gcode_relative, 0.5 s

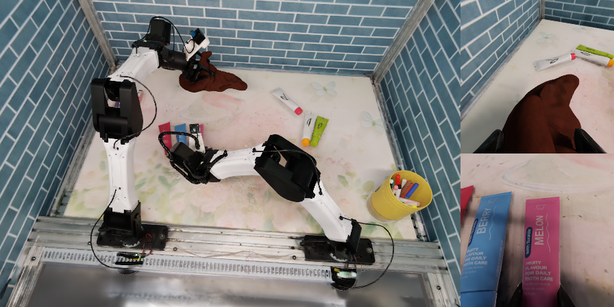R 309 148 18, 78 15 -61, 19 -98 -1, 27. L 534 123 194, 29 -85 -44, -94 -34 2, 62. Camera -180 18 830, 51 2 -86, 6 -100 2

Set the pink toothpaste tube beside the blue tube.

T1 G91 G1 X0.2 Y-0.2 Z0.3 A-0.2 B-0.1 C0.2 S57.5
T2 G91 G1 X0.0 Y0.0 Z0.0 A0.0 B0.0 C0.0 S31.5
